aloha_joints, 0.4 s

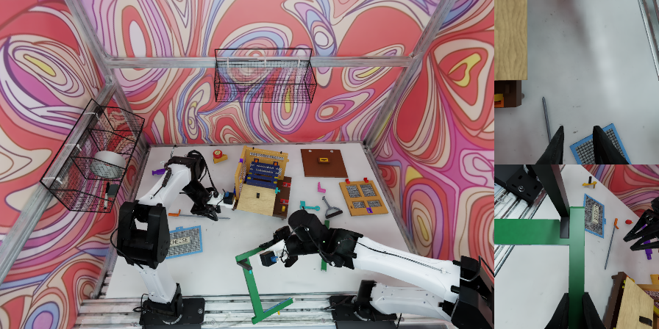R joints 58 67 43 -17 -18 -55, 142 11 175, 14 77 -62, 82 26 50, 14. L joints -11 103 82 -77 27 94, 280 172 135, -21 -44 -87, -97 23 11, 26. Camera -119 63 905, 63 -1 -77, -2 -100 -1
[-0.193, 1.801, 1.432, -1.346, 0.479, 1.649, 0.28, 1.010, 1.165, 0.742, -0.299, -0.306, -0.955, 0.15]

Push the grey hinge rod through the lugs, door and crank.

[-0.123, 1.963, 1.524, -1.254, 0.295, 1.600, 0.28, 1.077, 1.144, 0.687, -0.211, -0.082, -0.678, 0.00]
